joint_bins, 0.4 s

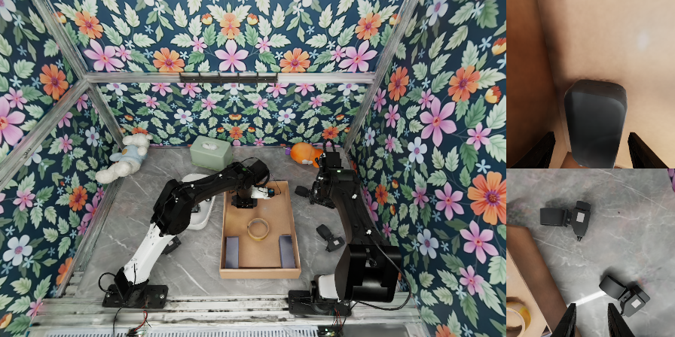R joints 0 78 68 -60 6 19, 298 -326 164, 32 -11 -94, -35 -94 -1, 30. L joints -47 138 119 -61 -11 43, 375 -43 39, 26 0 -97, -97 -2 -26, 72. Camera -157 -83 882, 64 1 -77, 3 -100 1

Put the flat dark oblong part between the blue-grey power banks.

128 128 128 128 128 128 83 128 128 128 128 128 128 199
